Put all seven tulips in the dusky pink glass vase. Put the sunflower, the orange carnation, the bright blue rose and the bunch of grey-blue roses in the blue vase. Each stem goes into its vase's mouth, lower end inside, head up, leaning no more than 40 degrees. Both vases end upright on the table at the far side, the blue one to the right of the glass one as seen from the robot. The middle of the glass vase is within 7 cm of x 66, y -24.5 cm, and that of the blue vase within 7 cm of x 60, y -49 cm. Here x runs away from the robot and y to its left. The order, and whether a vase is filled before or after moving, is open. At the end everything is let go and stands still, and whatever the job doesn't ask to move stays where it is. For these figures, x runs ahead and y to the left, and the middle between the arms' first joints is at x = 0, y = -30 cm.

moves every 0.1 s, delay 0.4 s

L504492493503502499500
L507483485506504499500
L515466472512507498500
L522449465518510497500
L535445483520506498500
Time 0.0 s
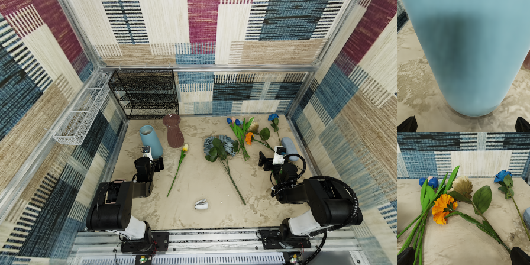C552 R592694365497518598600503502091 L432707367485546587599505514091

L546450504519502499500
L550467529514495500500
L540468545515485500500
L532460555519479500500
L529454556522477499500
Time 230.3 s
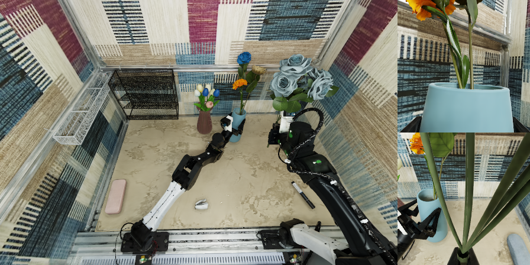C552 R580637363503533594600499497008 L556673413556457570576494436078

L502512502497500502490
L502512502497500502490
L502512502497501502490
L502512502498501502490
L502512502498501502490
L502511502498501502490
L502511502498501502490
L502511501498501502490
L502511501498501502490
L502511501498501502490
L502511501498500502490
L502510501
L502510501
L502510501
L502510501
L502510501
L502509501
L502509501
L502509501
L502509501
L502509501
L501509502
L501509502
L501508501
L502508501
L501508501
L499510499499500501490
L497511496500500500490
L496512494501500499490
L495513493501500499490
L497513496
L498512498
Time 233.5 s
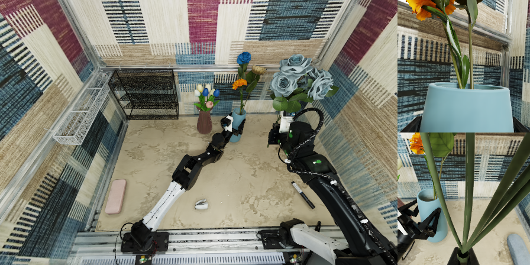C552 R580637363503533594600499497008 L556673413556456571577494436078

L500511500
L500511500
L500511500
L500511500
L500511501
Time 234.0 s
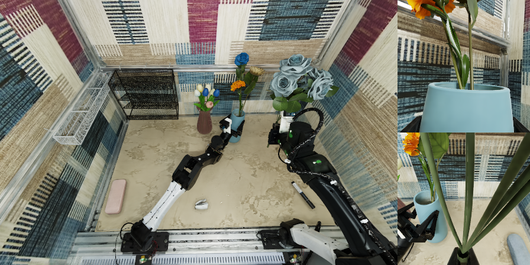C552 R580637363503533594600499497008 L555673411555453569576494436078

L501509502
L501509503497500501490
L501509503497500501490
L501508503497500501490
L501508503497500501490
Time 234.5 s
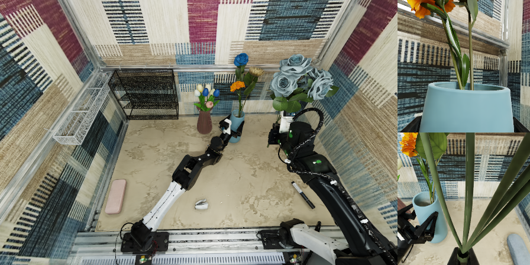C552 R580637363503533594600499497008 L554674410554451568576495436078

L501508504
L501508503
L501508503
L501508503
L501508503
L501508503
L501506503498500501514
L501504503497500501513
L501501503497500501513
L495476497504500496500
L487445486511500492500
L481432479513500491500
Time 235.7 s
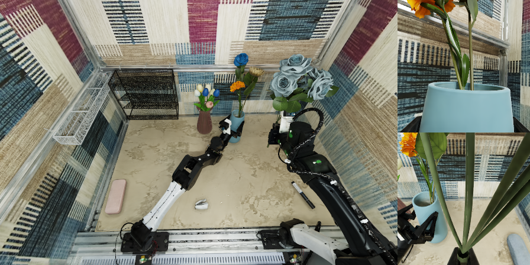C552 R580637363503533594600499497008 L555677411556455570576495436084

R492494507499499500492 L471427467511499494500
R485489514499498500492 L465416459512499495500
R470479527497496499492 L456408452512499497500
R459476534494494499492 L453403451513500497500
R454474539493494499492 L442400453514504497500
